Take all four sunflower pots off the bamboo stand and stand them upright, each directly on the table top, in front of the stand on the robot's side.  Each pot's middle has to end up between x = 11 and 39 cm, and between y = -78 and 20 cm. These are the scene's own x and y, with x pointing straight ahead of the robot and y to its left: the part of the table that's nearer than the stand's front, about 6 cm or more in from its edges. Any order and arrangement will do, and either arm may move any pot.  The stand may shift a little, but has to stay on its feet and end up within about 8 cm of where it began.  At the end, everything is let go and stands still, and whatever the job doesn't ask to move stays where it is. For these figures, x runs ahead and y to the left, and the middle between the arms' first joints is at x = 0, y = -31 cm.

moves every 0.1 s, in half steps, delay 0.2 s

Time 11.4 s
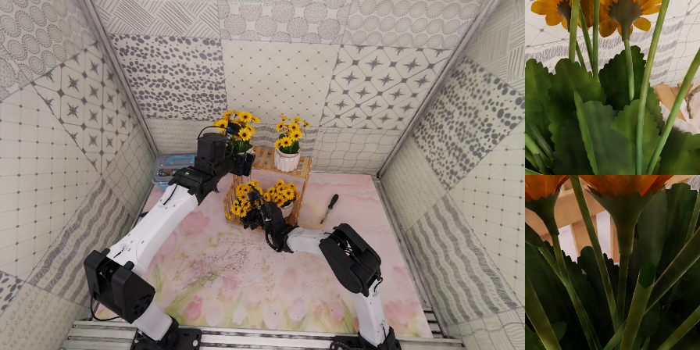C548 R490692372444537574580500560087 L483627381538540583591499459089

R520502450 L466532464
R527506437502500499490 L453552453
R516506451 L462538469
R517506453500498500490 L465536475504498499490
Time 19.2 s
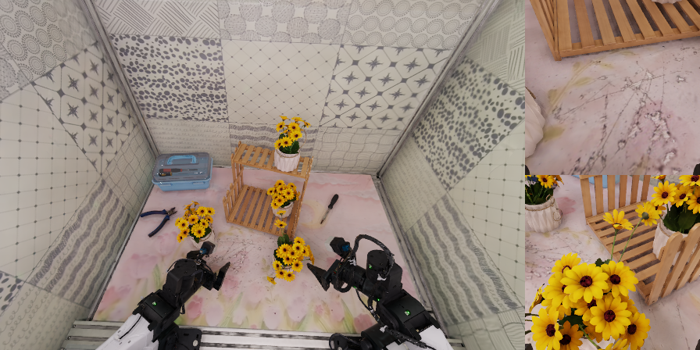C548 R545663317436541566571499570093 L468694323542553574587500450093

R502448560497520503500 L556492552515494490500
R504458547500518503500 L545486543515494490500
R502454551503518503500 L547462557522496483500
R502454560504520505500 L554452567525498480500
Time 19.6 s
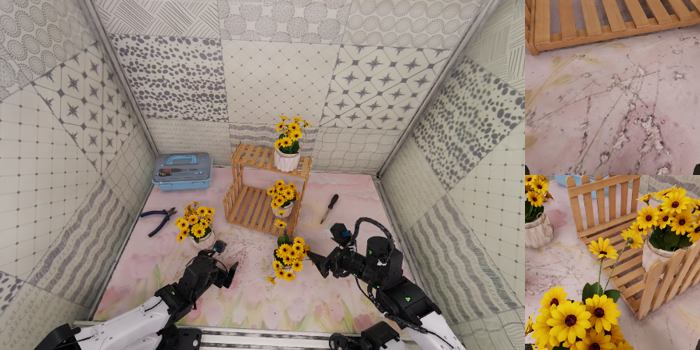C548 R545656325440542568575500566093 L475699328541555573587501451093

R495440573507522505500 L563464572521502484500
R496452559507518505500 L549472553518502487500
R493456559507518505500 L548470551518506487500
R494452563507520505500 L552472556518508487500
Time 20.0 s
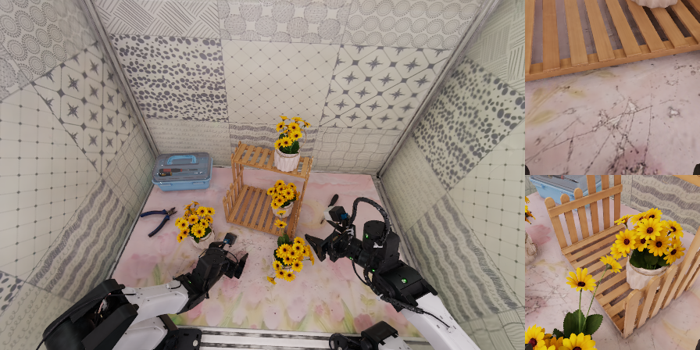C548 R543650334445542572580501560093 L483698337543549575587500450093

R488438577510520505500 L561484566513510491500
R493450562510518505500 L545486548512508492500
R493456559507518505500 L539484551512508492500
R490458565507518505500 L540488555510508494500
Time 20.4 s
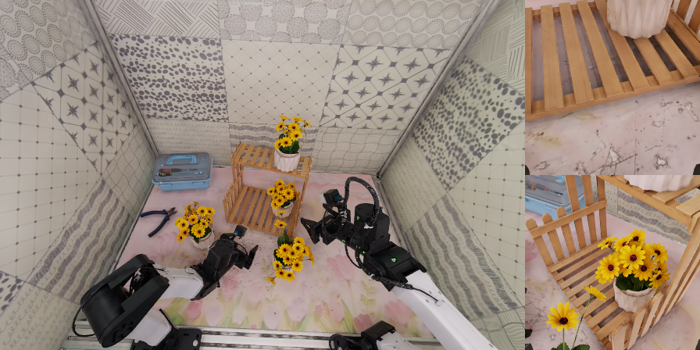C548 R541644343449541576583500556093 L492697344549545574584499445093

R485452580507520505500 L550496566509508495500
R490466562507516505500 L535498549507506496500
R489468560507516505500 L532500546507506496500
R488468559505514503500 L530502546506506498500
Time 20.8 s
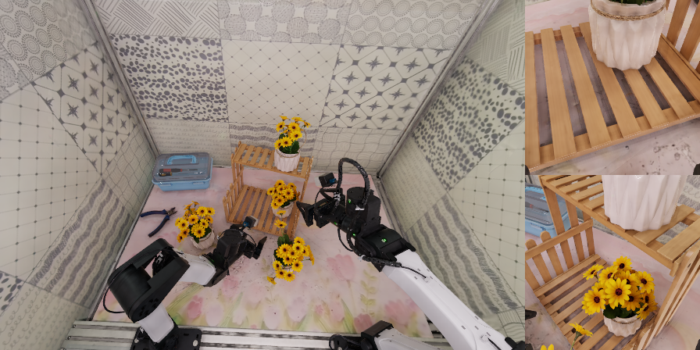C548 R538638354454540580586500550093 L501696353555541573581498441093

R483466565505514503500 L534504550506504498500
R486472557504512505500 L528502544504504499500
R493482541504512505500 L516504531
R494486532504510505500 L511508525
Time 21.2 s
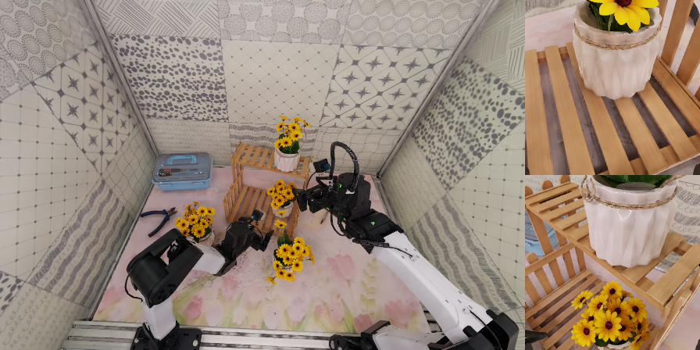C548 R536635362457539582588499547093 L507696359557539572579498438093

R494486529503508503500 L506514522
R491486529503508503500 L503520519
R494488527503508503500 L500522516498498504500
R494494521503506503500 L499522514
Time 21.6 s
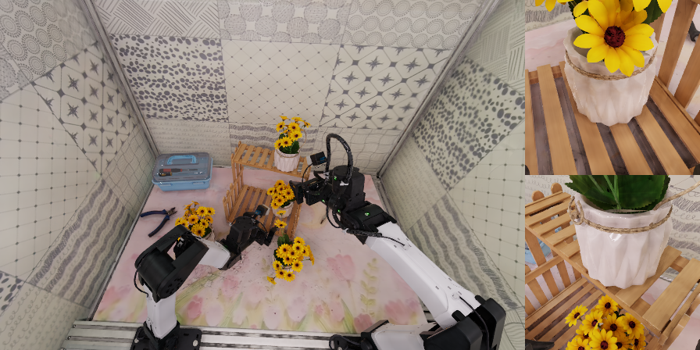C548 R534633367458538583589499545093 L510694363559536572578498437093

R494496521501506502500 L501522513
R493494522503506503500 L502518514
R494492521503506503500 L501518513498500504500
R498496513503506503500 L495520507
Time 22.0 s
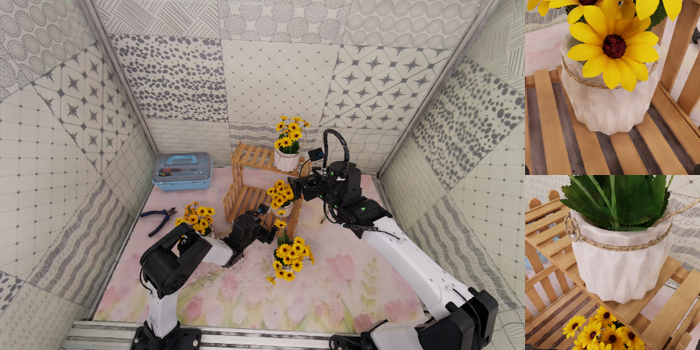C548 R533632370459538583589500545093 L512694365559536572578498437093

R499496508503506503500 L491524502
R501494507503506503500 L489524502
R500494506503506503500 L489524502
R500494506503506503500 L489522502495498504500
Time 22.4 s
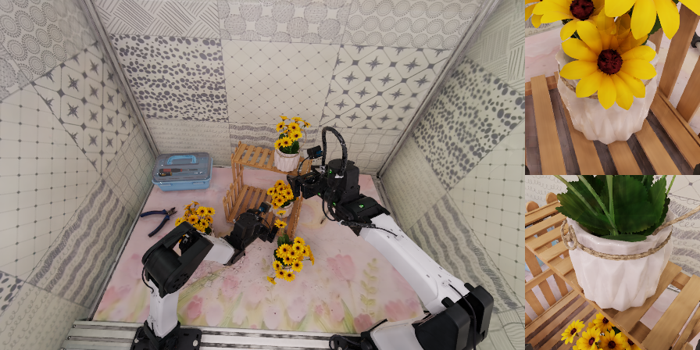C548 R533632371459538583590500544093 L513694366560535572577499436093

R500496506 L489520502
R500496506 L491512502
R501498504 L494508500
L497506497
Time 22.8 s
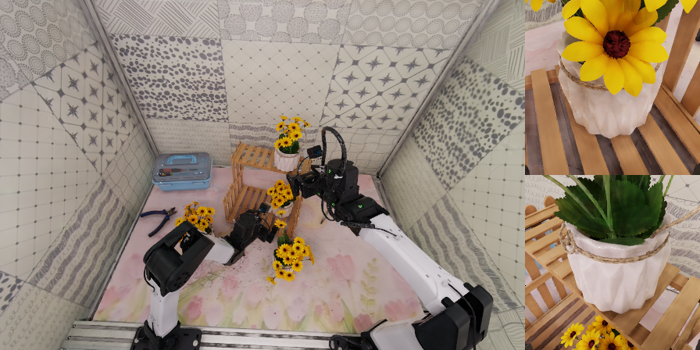C548 R533632371461536584591500542093 L512696366559537572578499437093

L497504497
L497504497
L497504497
L497504497
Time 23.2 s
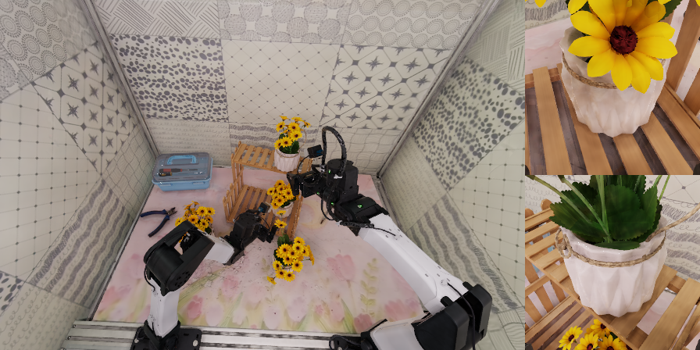C548 R533632371461536585591500542093 L512696366559538572578499437093

hold
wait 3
R493508519 L517506517
R486514542 L533512532
R476518566 L552510553
